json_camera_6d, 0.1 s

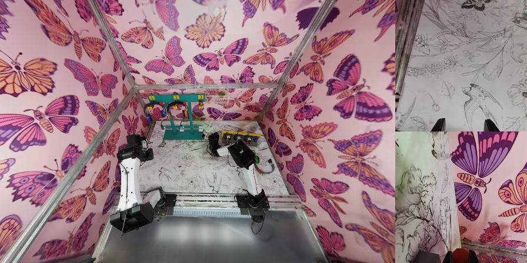R 169 19 1007, 28 -60 75, 4 -78 -63, 13. L -320 161 723, -8 26 96, 97 -20 14, 33. Camera 872, -2 -63 -78
{"right": {"position": [0.169, 0.019, 1.007], "rotation": [-0.960, -0.205, 0.191, 0.040, -0.776, -0.630], "gripper": 0.013}, "left": {"position": [-0.320, 0.161, 0.723], "rotation": [-0.228, -0.944, 0.241, 0.970, -0.199, 0.137], "gripper": 0.033}}

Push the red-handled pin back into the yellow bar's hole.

{"right": {"position": [0.173, 0.032, 1.020], "rotation": [-0.963, -0.172, 0.207, 0.010, -0.793, -0.609], "gripper": 0.000}, "left": {"position": [-0.320, 0.161, 0.723], "rotation": [-0.228, -0.944, 0.239, 0.970, -0.199, 0.137], "gripper": 0.034}}
